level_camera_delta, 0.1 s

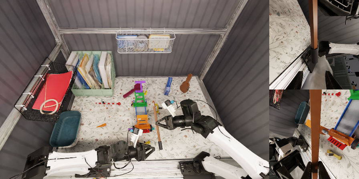R 131 663 296, -85 51 14, 51 73 45, 10. L 81 710 178, 94 25 23, 33 -83 -44, 37. Camera 894, 0 78 63, 100 0 0

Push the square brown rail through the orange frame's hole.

R494482501505498507490 L504490504501497494501
